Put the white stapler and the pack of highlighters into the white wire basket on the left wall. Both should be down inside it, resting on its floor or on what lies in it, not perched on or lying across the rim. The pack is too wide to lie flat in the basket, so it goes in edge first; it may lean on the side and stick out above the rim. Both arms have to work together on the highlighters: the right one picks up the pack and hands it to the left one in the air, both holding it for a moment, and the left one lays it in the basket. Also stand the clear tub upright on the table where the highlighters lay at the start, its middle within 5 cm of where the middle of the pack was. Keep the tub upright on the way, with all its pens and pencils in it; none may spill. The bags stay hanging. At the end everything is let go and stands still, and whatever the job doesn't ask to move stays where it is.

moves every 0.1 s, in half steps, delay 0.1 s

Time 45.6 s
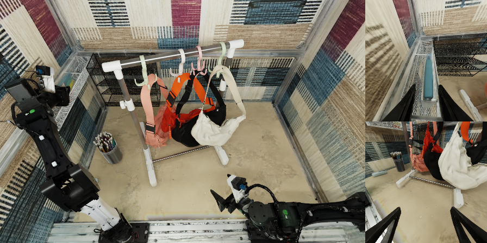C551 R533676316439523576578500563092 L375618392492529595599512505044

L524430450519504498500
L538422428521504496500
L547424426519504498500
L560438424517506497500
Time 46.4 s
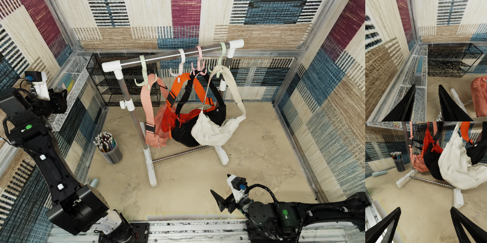C551 R533676316439523576578500563092 L386609374493520598600506506044

L548492432507500495505
L552502420505496493500
L543492435507498495500
L541500435507496497509
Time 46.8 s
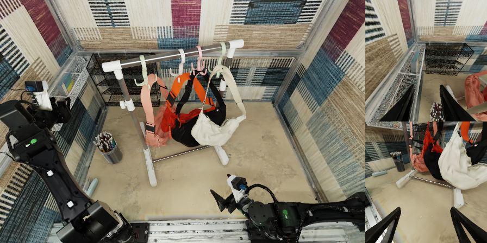C551 R533676316439523576578500563092 L392609364491518598600504508048

L536516432503492494509
L533534423502488492506
L528520438501490494500
L527522436501488496513
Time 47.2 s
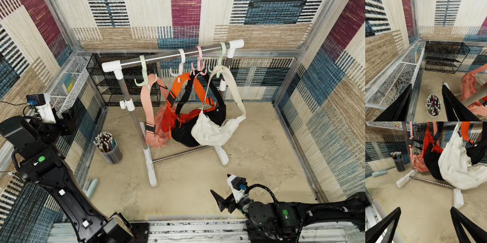C551 R533676316439523576578500563092 L396612353486517598599502514057

L521532435499486496512
L519552424497482493507
L518540440497486493500
L520538441499486494512
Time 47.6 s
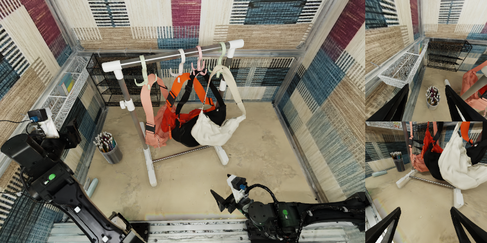C551 R533676316439523576578500563092 L398617342477517596597502523069

L518544438499486494512
L518560428498482491507
L519550447496488491500
L519552455497494493512
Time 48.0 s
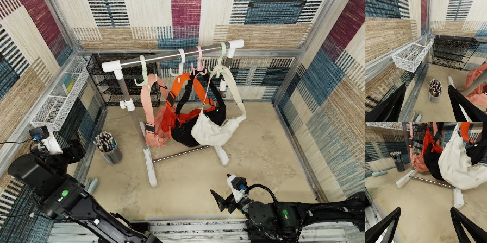C551 R533676316439523576578500563092 L400623332466517593594501534080

L514562458497496495512
L506584450495492493506
L513562466497498495500
L512558480498506498500
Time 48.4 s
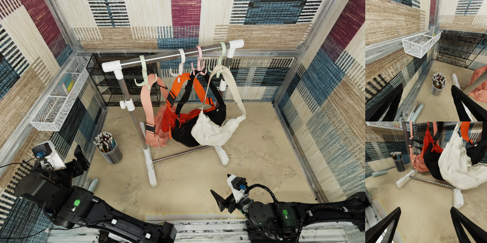C551 R533676316439523576578500563092 L398633323458519589590499543091

L506568491496508499500
L496586487496506499500
L500560492498506502500
L494552497499506506500
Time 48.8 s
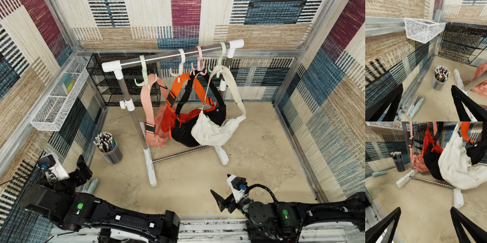C551 R533676316439523576578500563092 L396646321459524588590495544091

L489552502498508510500
L479570502498508508500
L484554501498506508500
L481550502498506508500
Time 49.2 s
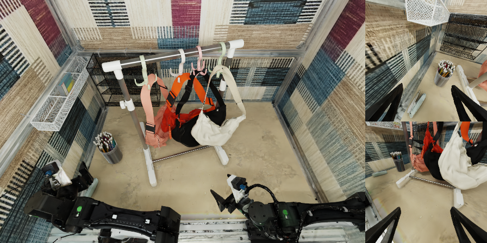C551 R533676316439523576578500563092 L393657321460526588590494542091

L479554502500506510500
L475570503498504508500
L481552502498504508500
L485548503500504510500
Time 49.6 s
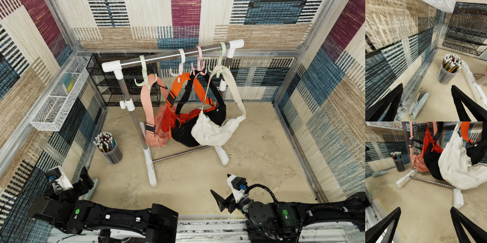C551 R533676316439523576578500563092 L389668321462528588591493542091

L487548504501504515500
L489562504500504510500
L493546503500504508500
L495530505500504512500
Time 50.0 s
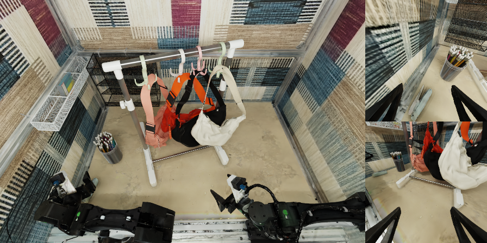C551 R533676316439523576578500563092 L387679321462528588591493541091

L499522506501504515500
L501526504502504513500
L502526502500502508500
L501518504500502508500
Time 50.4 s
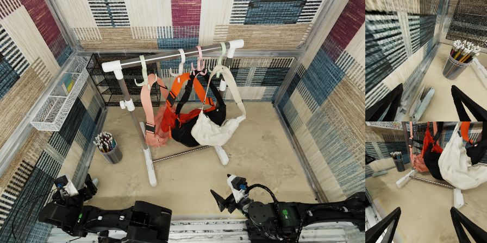C551 R533676316439523576578500563092 L386684321461527588591496541091

L501512504500502508500
L503514505501502506500
L504516503
L504518503
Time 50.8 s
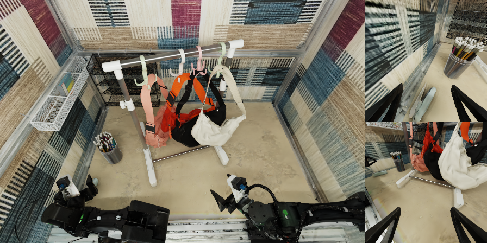C551 R533676316439523576578500563092 L386686321461526588591498541091

L504514503
L504508503
L504502503
L506500503
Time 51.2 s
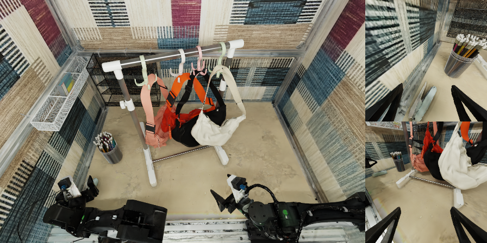C551 R533676316439523576578500563092 L386687321461526588591498541091

L506502503
L506504503
L504502501
hold
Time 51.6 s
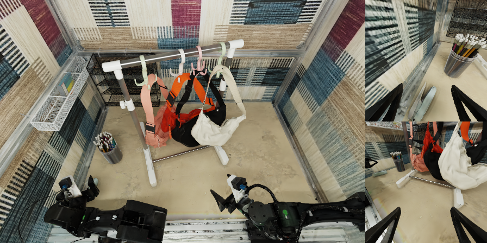C551 R533676316439523576578500563092 L386688322461526589591499540091

hold
hold
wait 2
L518502522
L536502544
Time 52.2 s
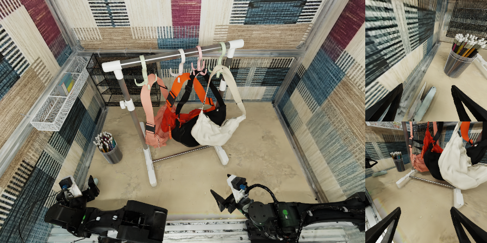C551 R533676316439523576578500563092 L387688322462526589592498540091

L549500561500502500500
L540496557
L529496552501488496500
L525500552499484496500
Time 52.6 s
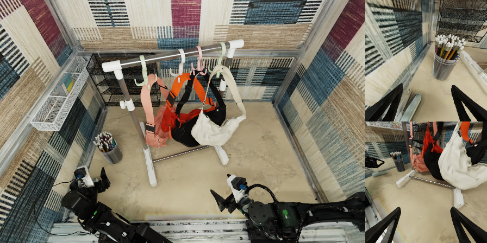C551 R533676316439523576578500563092 L399688334470526592595500531091

L503496529500480498500
L495490526502480502500
L491490523504478503500
L506490532504486503500
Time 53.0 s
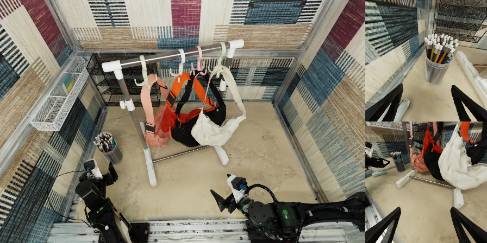C551 R533676316439523576578500563092 L404689341469528591594499533091

L498486522506488503500
L489482516505486505500
L491478517507488505500
L500476520507492505500
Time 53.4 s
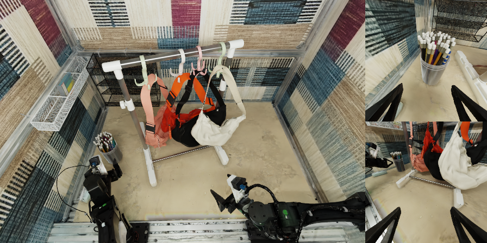C551 R533676316439523576578500563092 L407690344467530590594499535091

L500474520509494506500
L496470520509492506500
L496470520509494506500
L498468520509494506500
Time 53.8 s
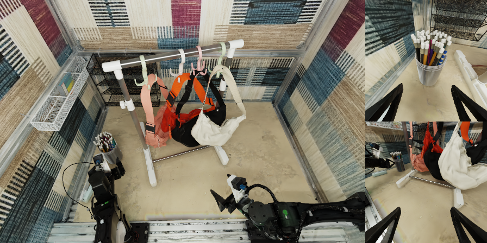C551 R533676316439523576578500563092 L409691346468531589594499534091

L496466520511494506500
L493462517511494506500
L489462514511494504500
L488460512511496504500
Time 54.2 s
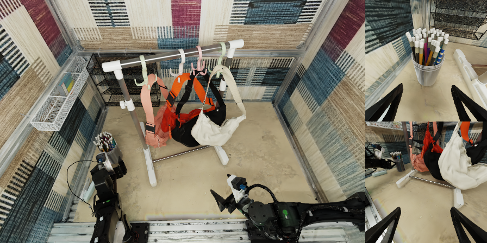C551 R533676316439523576578500563092 L410692347466532589593500536091

L489462512511498504500
L491460513511498504500
L493462513511498504500
L494466511509498504500
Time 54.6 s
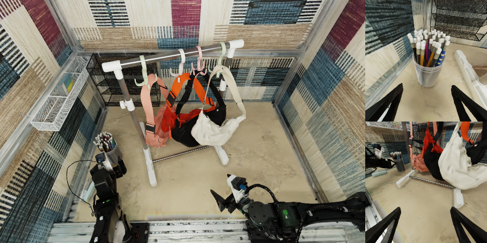C551 R533676316439523576578500563092 L409690348466529589593499536091

L495480505506498503500
L498492502
hold
hold
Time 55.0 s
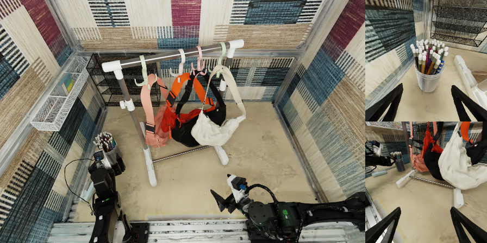C551 R533676316439523576578500563092 L409687349465526590593500537091

hold
L494512521
L488520542
L484526560
L482508562507500503500
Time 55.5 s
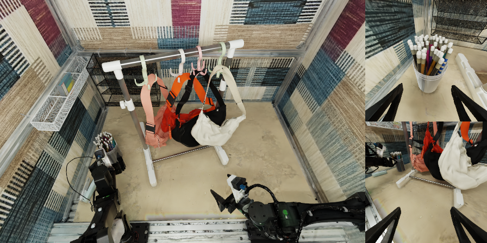C551 R533676316439523576578500563092 L407695353465535587593500537091

L487474546517500507500
L485462544521500508500
L486470538517500505500
L487490536509500504500
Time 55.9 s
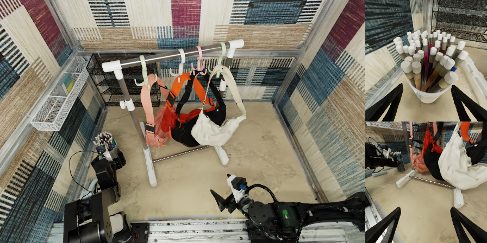C551 R533676316439523576578500563092 L405694361465529589593500537091

L491496523
L495494517
L495496515
L495502517
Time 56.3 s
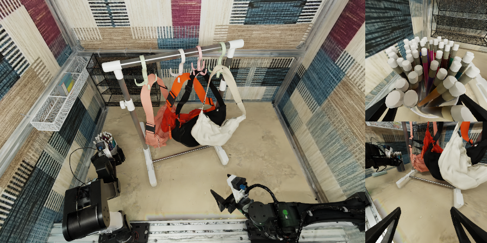C551 R533676316439523576578500563092 L404693364464527590593500537091

L493504517
L493506515
L493506515
L496506509
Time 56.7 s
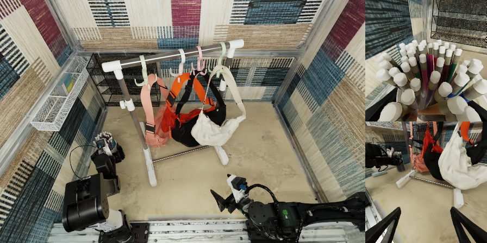C551 R533676316439523576578500563092 L402694367464526590593500537091

L499506504
L500506500
L500508498
L500508498
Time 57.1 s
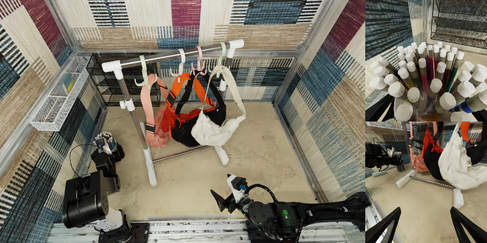C551 R533676316439523576578500563092 L402693368464525590593500537091

L500508498
L500508498
L500506498
L500504498
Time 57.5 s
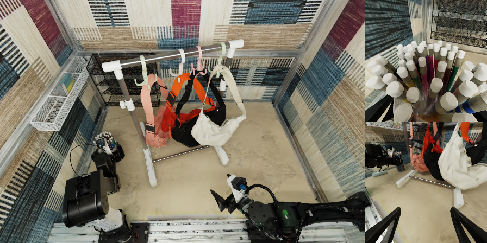C551 R533676316439523576578500563092 L402694368464526590593500537091

hold
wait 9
L500502498498500498494
L500502498498500498494
L500502498498500500488
